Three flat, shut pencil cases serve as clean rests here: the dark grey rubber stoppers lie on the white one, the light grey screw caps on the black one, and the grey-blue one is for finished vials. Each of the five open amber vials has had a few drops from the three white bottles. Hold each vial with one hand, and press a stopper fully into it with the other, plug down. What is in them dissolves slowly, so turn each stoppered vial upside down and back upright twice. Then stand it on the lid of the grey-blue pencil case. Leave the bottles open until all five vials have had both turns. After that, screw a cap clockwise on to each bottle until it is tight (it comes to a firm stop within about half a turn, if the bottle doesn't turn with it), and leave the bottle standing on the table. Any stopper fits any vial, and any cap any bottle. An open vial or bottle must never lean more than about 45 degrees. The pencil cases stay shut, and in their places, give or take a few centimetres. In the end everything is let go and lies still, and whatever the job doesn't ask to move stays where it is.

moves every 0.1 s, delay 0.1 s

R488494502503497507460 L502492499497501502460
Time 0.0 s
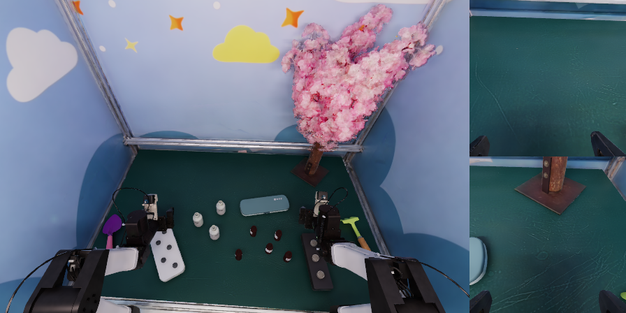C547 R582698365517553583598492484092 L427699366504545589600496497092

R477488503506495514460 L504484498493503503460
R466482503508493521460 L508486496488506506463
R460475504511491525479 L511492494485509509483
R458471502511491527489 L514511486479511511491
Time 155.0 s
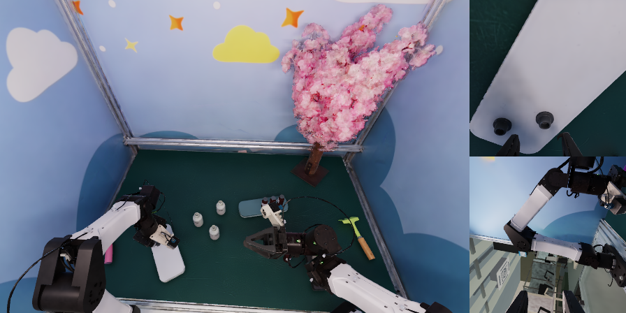C547 R507648311401490499490599513031 L428706335498600499458498409039

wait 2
L500503499
L500506498
L499509498
L499510500
L499510503
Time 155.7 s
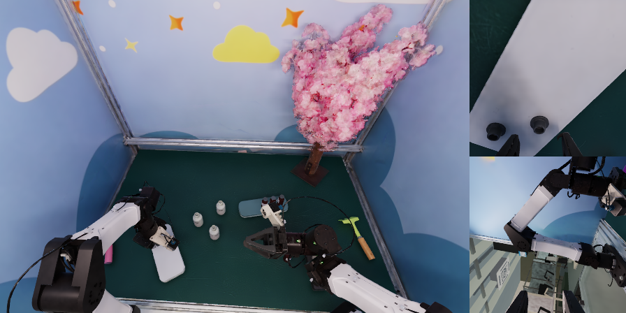C547 R507648311401490499490599513031 L427707333498600497458497409039

L500510504
L500508504
L500506504
L500505504
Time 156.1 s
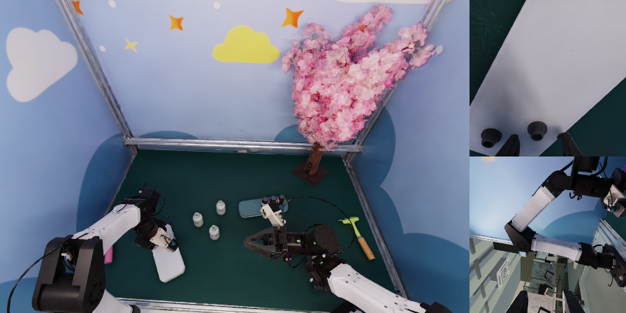C547 R507648311401490499490599513031 L427708333498600498458498409039

L500505503
L500505503
L500504502
L500504501
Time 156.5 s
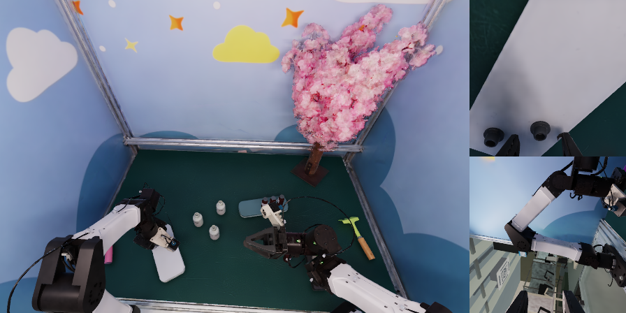C547 R507648311401490499490599513031 L427709334498600499458499409039

L500503500
L500502500
hold
hold
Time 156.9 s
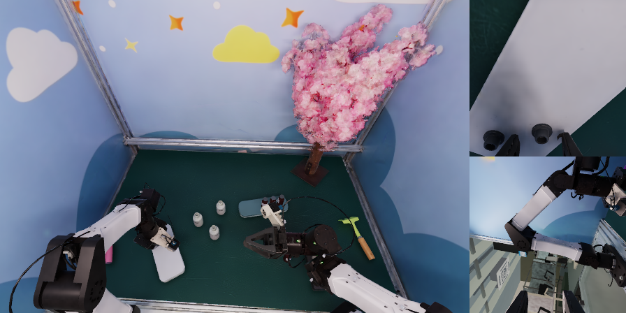C547 R507648311401490499490599513031 L427710334498600499458498409039

hold
hold
L500500500500500500461
L500500500500500500461
L500500500500500500483
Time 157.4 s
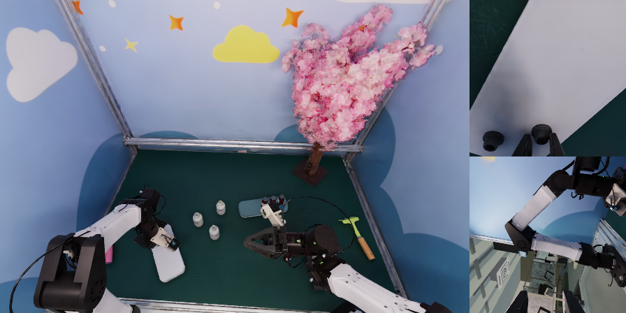C547 R507648311401490499490599513031 L427710334498600499458498409014

L500500500500500500491
L500500500500500500491
L500500500500500500491
L502490501500500499491
L505480502501499498491
L516475507504497492491
L528472512507495487491
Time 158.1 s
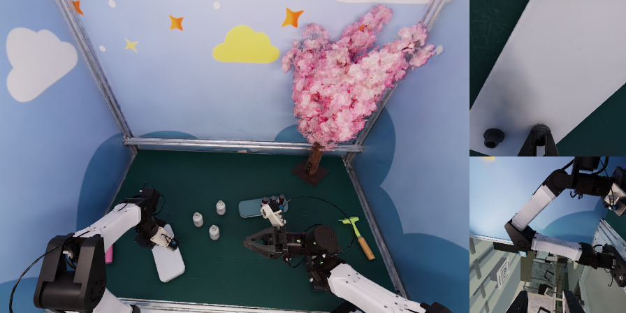C547 R507648311401490499490599513031 L427708335499600499459498409010

L540473513509493482491
L548474515510492479491
L543477514508493481491
L544476516508492479491
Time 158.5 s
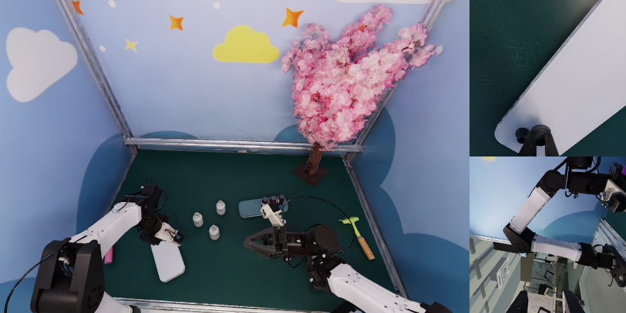C547 R507648311401490499490599513031 L436704337512599503464507407010

L547473518509492477491
L544473517509493479491
L546468516509494478491
L548466515508494476491
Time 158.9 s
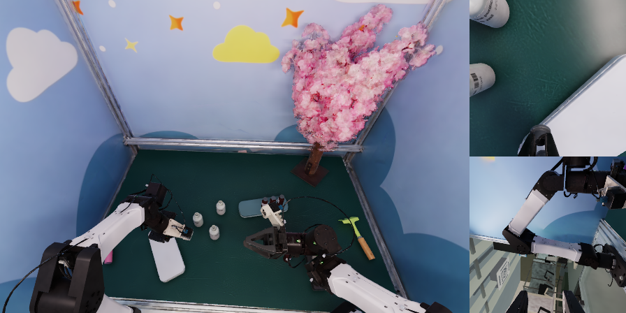C547 R507648311401490499490599513031 L447701339527596508472516405010

L544467513507495477491
L549461511506496474491
L554456509506497471491
L560450505504498468491
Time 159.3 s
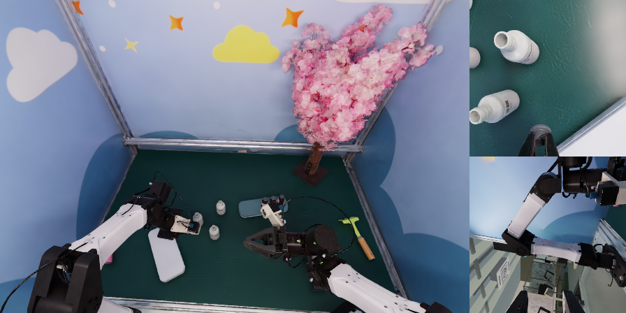C547 R507648311401490499490599513031 L458696340544589511480521404010

L562445502503499467491
L559442496500501466491
L557440492499503466491
L554437487497505466491
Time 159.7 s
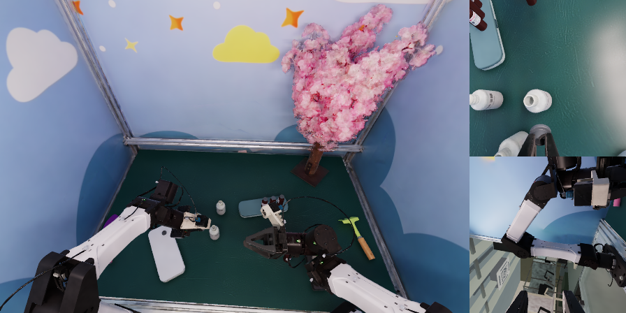C547 R507648311401490499490599513031 L474686338565575509487523404010

L552435483496507467491
L548434478495510468491
L545433474494512468491
L540432470493514469491
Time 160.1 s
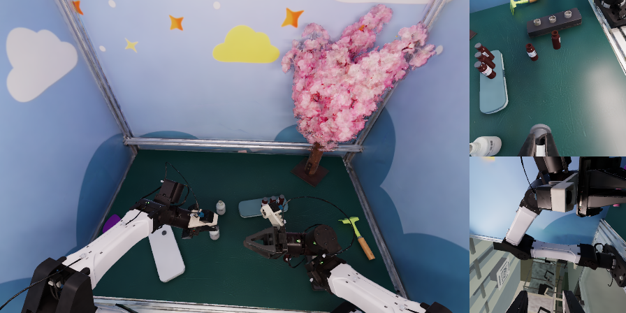C547 R507648311401490499490599513031 L488672332584553498488517402010

L536431466492515470491
L531433462492517473491
L527435459492519475491
L522449466494516480491
